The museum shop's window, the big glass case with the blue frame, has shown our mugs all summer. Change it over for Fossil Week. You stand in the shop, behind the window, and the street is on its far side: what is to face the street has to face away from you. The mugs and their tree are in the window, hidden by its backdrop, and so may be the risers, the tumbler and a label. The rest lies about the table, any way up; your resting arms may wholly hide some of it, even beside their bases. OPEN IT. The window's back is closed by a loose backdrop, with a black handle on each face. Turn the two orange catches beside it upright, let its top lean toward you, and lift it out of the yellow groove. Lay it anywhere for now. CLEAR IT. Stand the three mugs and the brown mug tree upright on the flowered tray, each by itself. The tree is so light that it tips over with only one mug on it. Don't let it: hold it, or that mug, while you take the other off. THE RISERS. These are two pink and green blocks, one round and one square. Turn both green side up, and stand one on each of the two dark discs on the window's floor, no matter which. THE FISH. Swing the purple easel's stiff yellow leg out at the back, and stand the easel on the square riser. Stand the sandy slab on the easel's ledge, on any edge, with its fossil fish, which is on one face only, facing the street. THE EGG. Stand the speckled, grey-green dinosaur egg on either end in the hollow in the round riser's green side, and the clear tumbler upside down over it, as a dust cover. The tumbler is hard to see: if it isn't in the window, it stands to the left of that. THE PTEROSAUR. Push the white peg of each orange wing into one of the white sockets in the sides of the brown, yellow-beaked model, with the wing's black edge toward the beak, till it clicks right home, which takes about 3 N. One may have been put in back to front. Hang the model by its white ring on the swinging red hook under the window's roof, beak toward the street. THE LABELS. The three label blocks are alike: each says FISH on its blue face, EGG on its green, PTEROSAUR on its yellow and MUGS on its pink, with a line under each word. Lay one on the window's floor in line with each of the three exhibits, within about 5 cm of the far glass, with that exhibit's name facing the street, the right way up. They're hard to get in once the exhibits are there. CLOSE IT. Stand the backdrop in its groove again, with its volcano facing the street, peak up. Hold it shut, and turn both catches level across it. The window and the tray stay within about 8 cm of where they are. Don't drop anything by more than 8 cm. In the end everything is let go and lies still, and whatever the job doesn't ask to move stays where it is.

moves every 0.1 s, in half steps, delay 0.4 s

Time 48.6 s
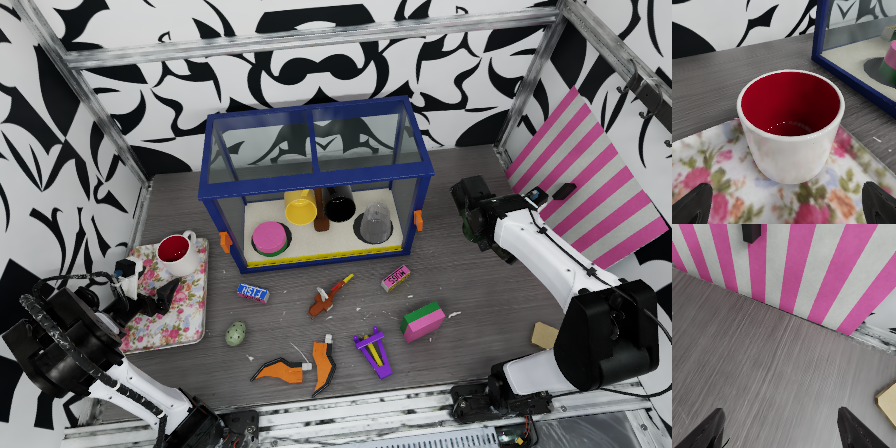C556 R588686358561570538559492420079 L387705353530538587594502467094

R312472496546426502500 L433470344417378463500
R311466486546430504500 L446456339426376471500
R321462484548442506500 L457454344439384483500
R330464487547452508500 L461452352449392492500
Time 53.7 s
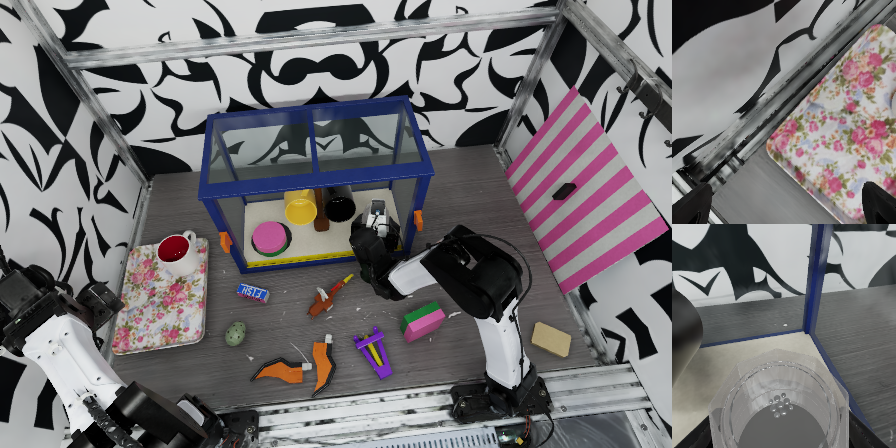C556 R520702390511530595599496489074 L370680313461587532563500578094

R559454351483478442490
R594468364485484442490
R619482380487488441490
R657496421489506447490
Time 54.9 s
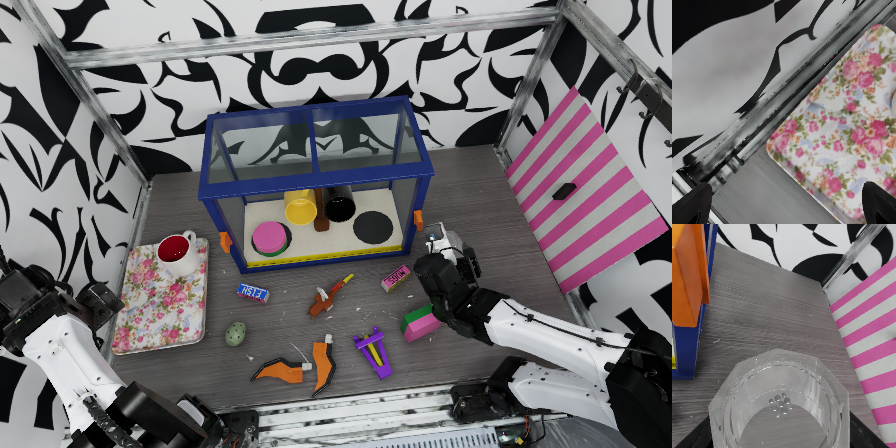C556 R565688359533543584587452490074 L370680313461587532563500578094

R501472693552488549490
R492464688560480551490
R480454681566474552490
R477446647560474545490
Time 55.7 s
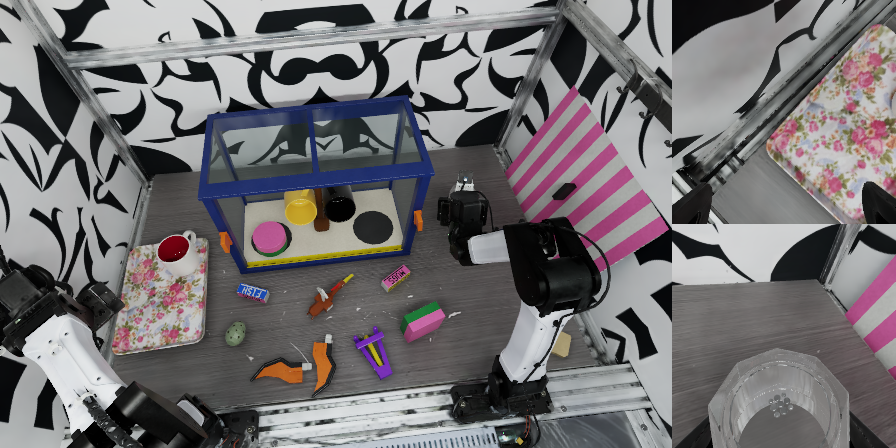C556 R579703409524540589597487480074 L370680313461587532563500578094

R486484505514496505490
R488468505514496505490
R488466503514496505490
R490470503512498505490
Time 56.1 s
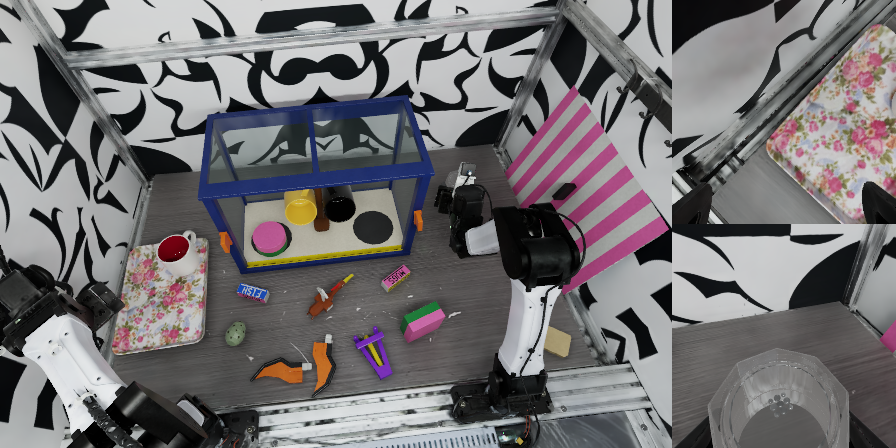C556 R578706416517533593598496483074 L370680313461587532563500578094

R488470503512498505490
R492474501510498503490
R494480499508498503490
R494486497
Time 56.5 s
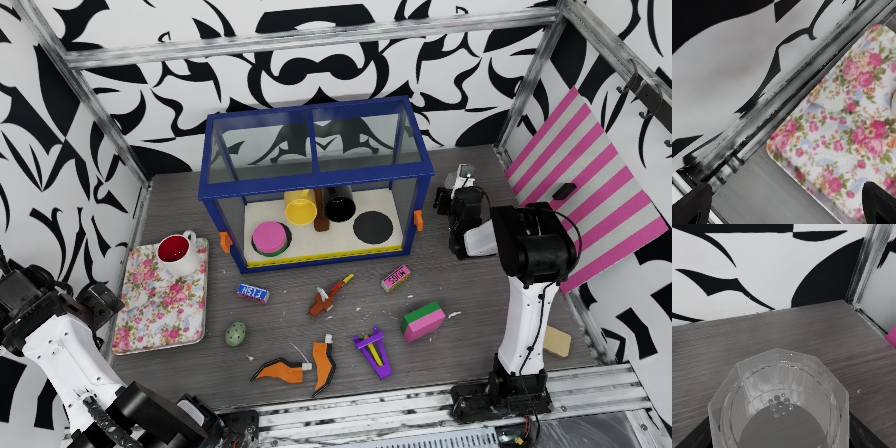C556 R578705417516531594599497484074 L370680313461587532563500578094

R494488497
R496490500
R496488500
R498490500
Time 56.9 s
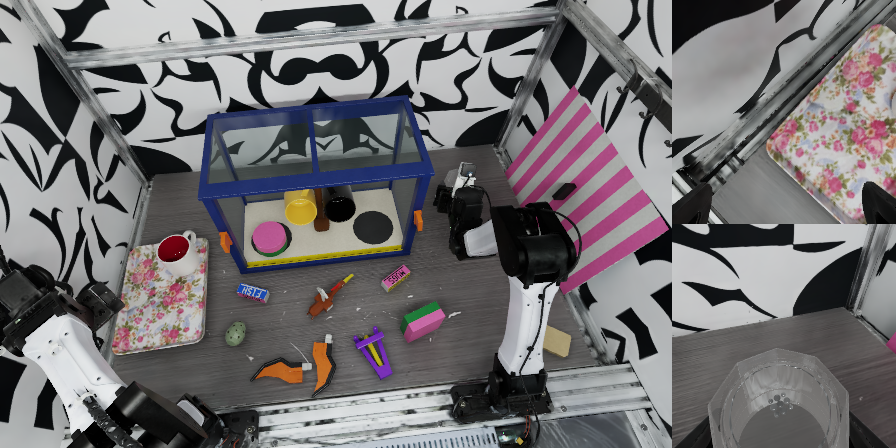C556 R578703417516528595599500484074 L370680313461587532563500578094

R500492500
hold
hold
hold
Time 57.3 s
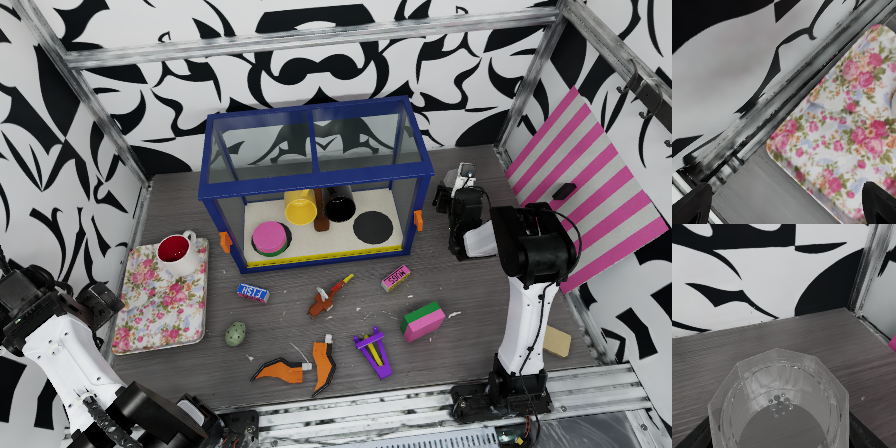C556 R577702417515527595599500484074 L370680313461587532563500578094

hold
R500508500496500500490
R498516498
R498526498492500499490
R498536498490500501490
R498542496488500501490
R498546496488500501490
R498544498488500501490
R498544498488500499490
R498544498488500499490
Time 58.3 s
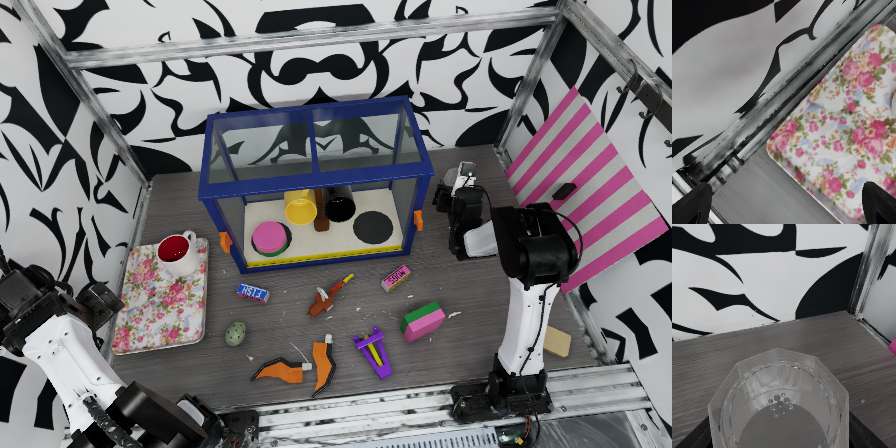C556 R577702417515527595599500484074 L370680313461587532563500578094

R498542498488500499490
R498542498488500499490
R500542498490500499490
R500536498490500499490
R500526500494500499490
R500508502
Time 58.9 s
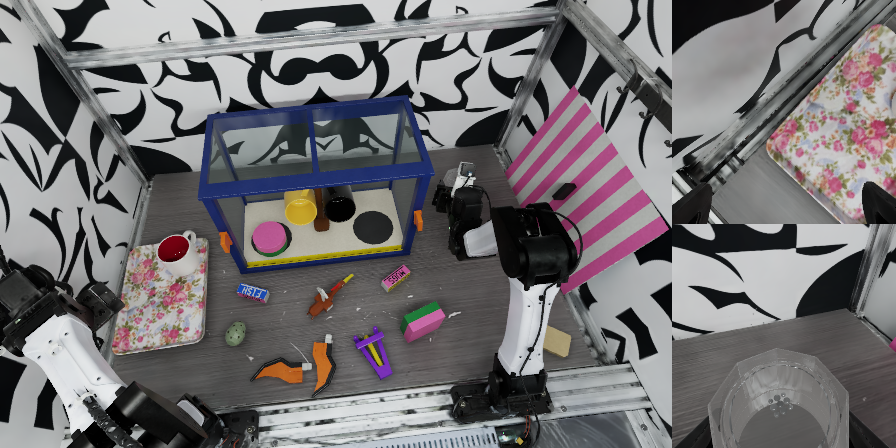C556 R577702417515528595599501484074 L370680313461587532563500578094

R500496504
R500496504
R500496502
hold
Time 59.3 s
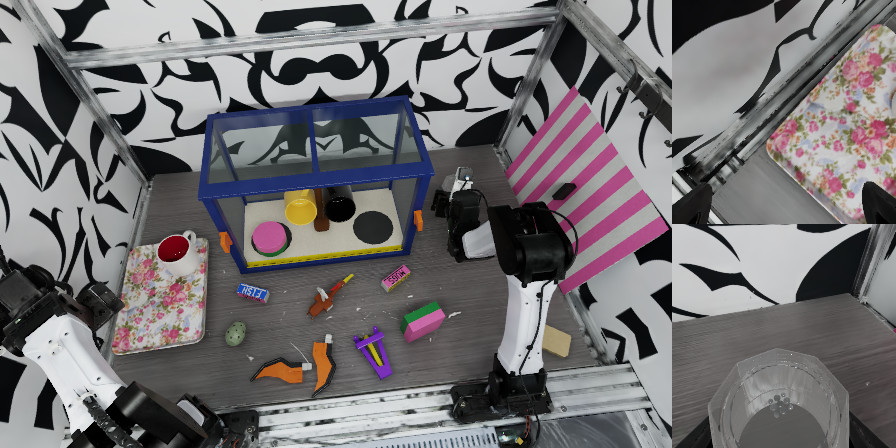C556 R577707416515532594599499485074 L370680313461587532563500578094

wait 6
R500498502500500500522 L502482522509506517500
R500496502500500500522 L506462547515510531500
R500498502500500500519 L529430577532518549500
R500504498 L544402594545522562500
R498502472 L570388596559524561487
R494496449498502500500 L584384594567524556487
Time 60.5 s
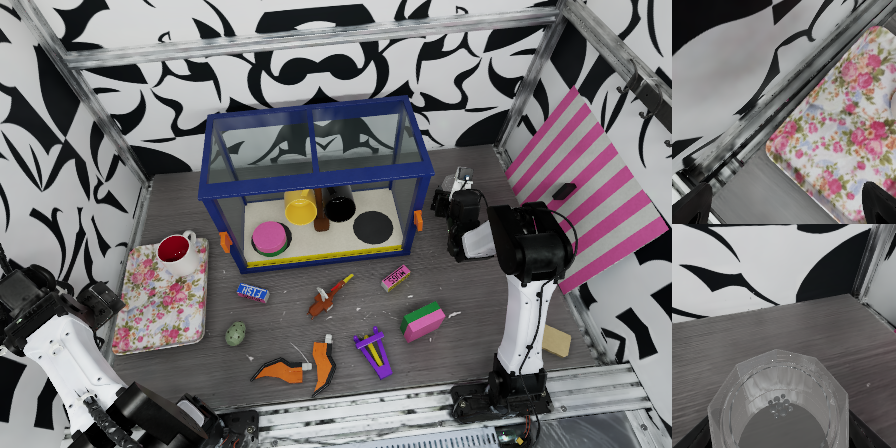C556 R577706417515531594599500484094 L371680315459584535566501576094

R493488423 L603396585568526544482
R494466413 L614406578569526534489
R501444394510514505500 L625422567564528522484
R509438374515524511500 L630432557561528511489
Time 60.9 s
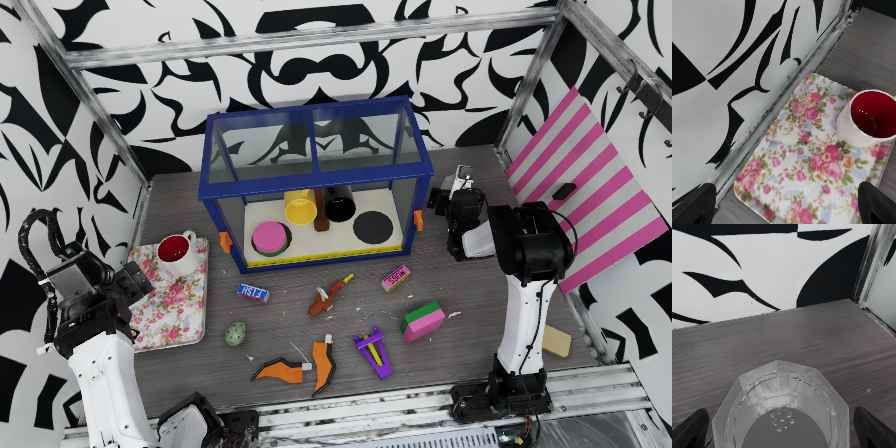C556 R576708414514532594599500485095 L386668331449559562580505560082

R511428350526534522487 L636444548556530503484
R516416339536542529487 L643454545551530496489
R511382354553540541480 L645468541543528492485
R503352372566536550487 L647478541537526489490
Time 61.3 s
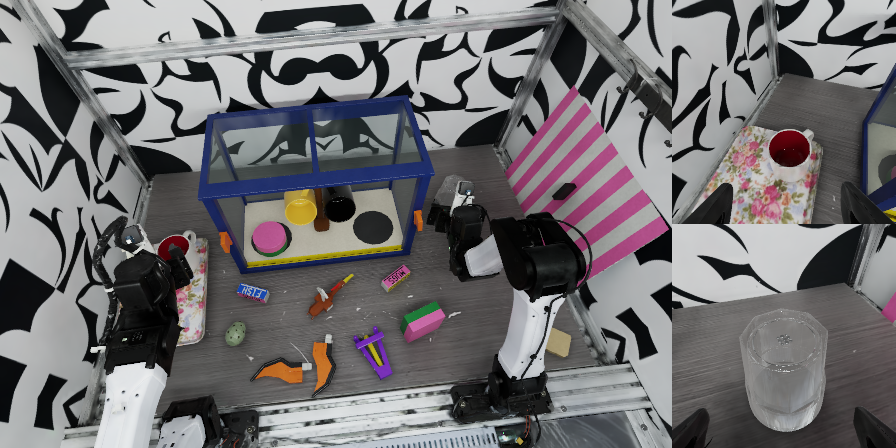C556 R573704398515532594599502484095 L410661343463533587592502539062

R487344392569526558481 L645500545531520487495
R475356399565514560487 L641508546527516484500
R447416413538500545482 L615518558526506480500
R426470425516488527489 L592518568528496474500
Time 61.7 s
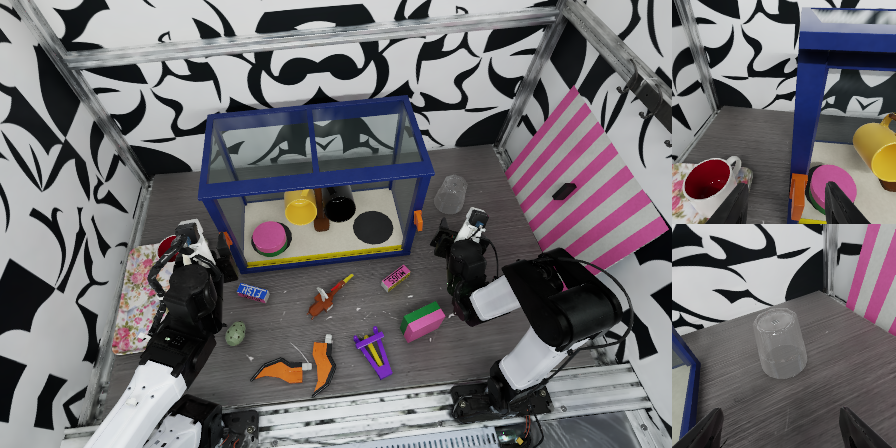C556 R569688374522515596594522475070 L438660350486517598599497515043

R389536442490476495490 L555528583529484472500
R361576454477468470495 L532530595529478470500
R348594491472470451500 L510534587527476470500
R345580525477476446500 L497540576524478474500
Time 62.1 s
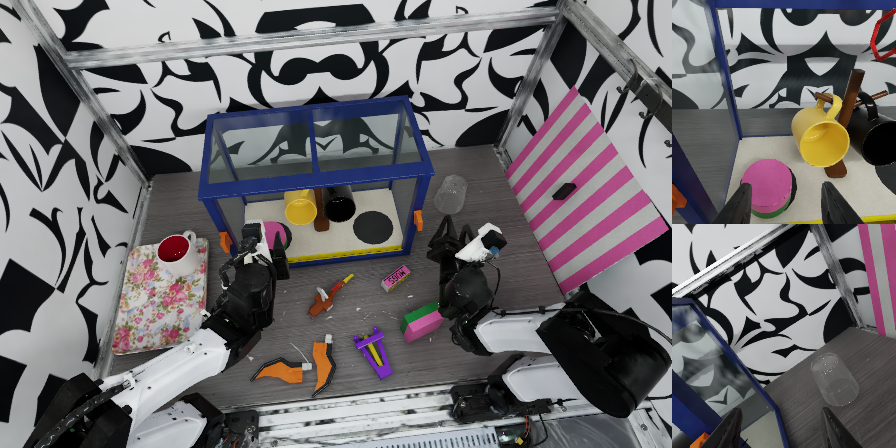C556 R556668361515492598584553491047 L461674359497517599600497504043

R363564574482486448500 L487534555520480480500
R377560602486490451500 L484528541515484485500
R404560612488494457500 L490502523513490489500
R426564612489496461500 L493486515511492491500
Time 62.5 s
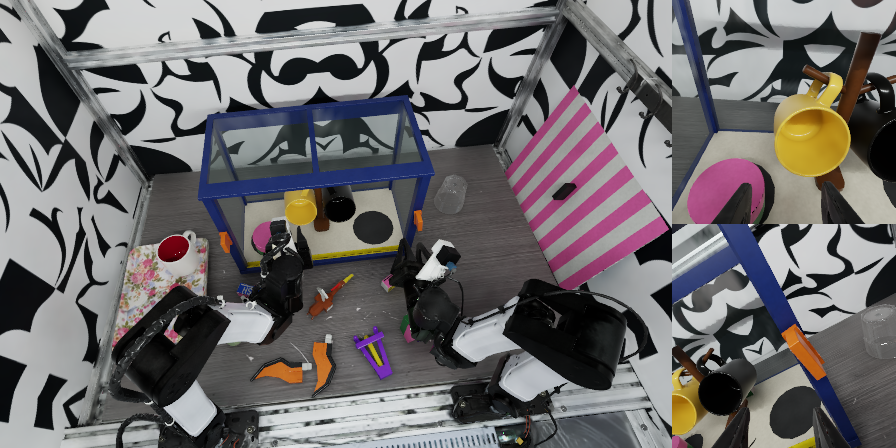C556 R529679357494501600591540505042 L466689372489513599599491512043

R456556587491498467500 L495480510511494491500
R472550564490500473500 L495486508509494493500
R491536533492500479500 L495488508506496495500
R501526516493500483500 L495492508504496496500
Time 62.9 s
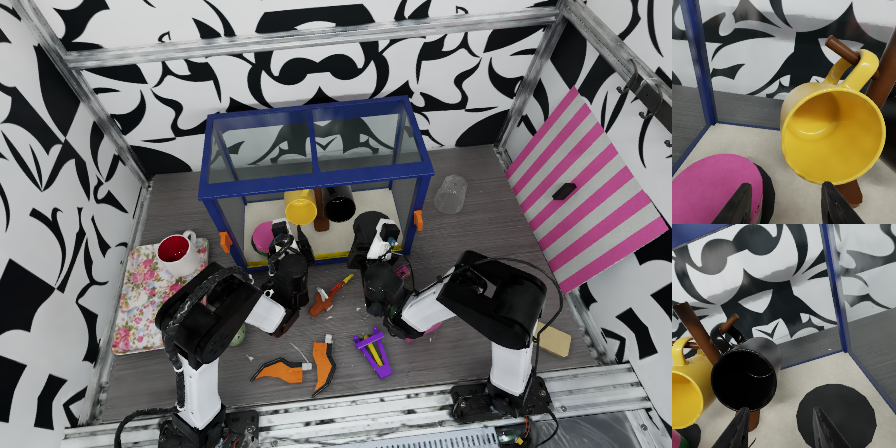C556 R509685375492505600596527506042 L465694376485511598598487516043

R507524507493500485500 L495496506
R510524505493500485500 L496500504
R510524505493500485500 L498504502
R510524505493502485500
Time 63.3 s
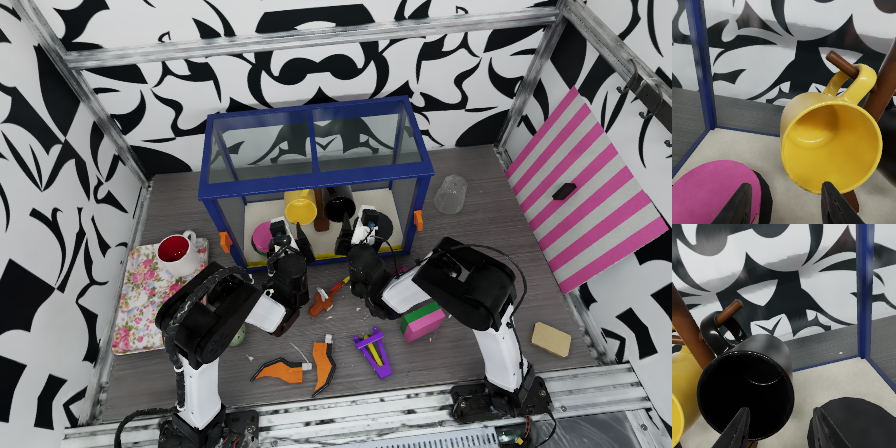C556 R505688382492506599597522506042 L465692377484509598597484517043

R510522505493502489500
R506516503495500492500
R504508500
hold
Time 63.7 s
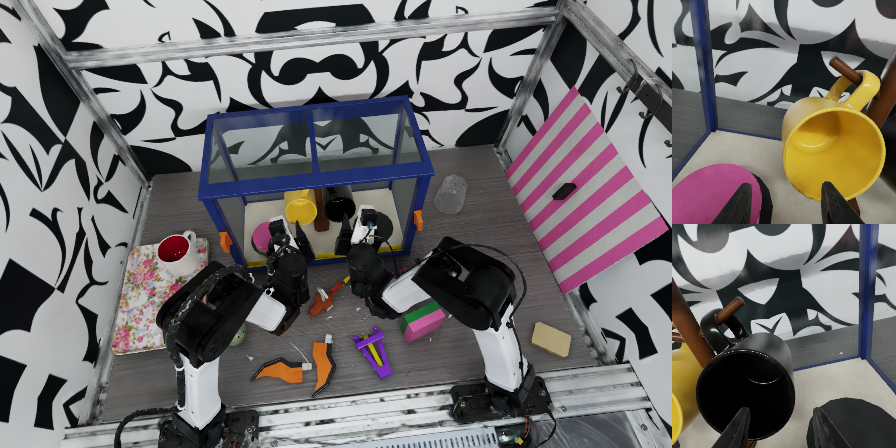C556 R505689382492507599598519506042 L464692377483508598597484518043

hold
hold
hold
R500500504 L499502506
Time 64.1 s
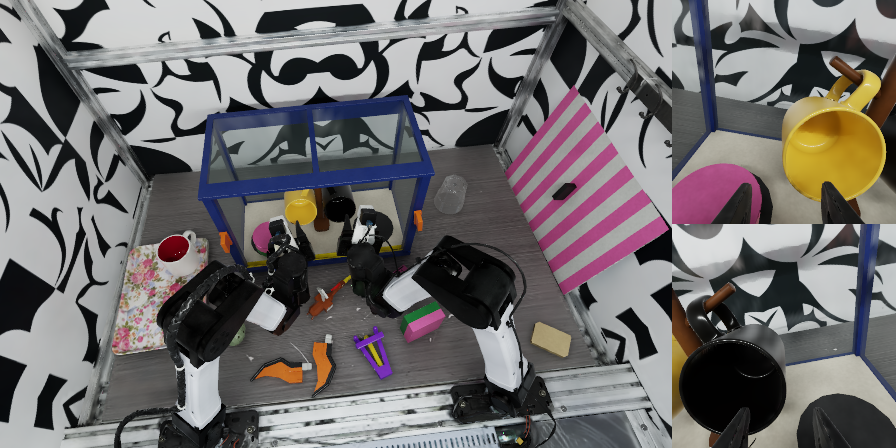C556 R506691383493510599599515506042 L464692377483508598597484518043

R501500510 L497502512500498500500
R500502522 L496504522
R499502532502500502500 L497508530502498500500
R494502542 L497510534
R490498543 L497512538502500500500
R488496541504498504500 L499506534
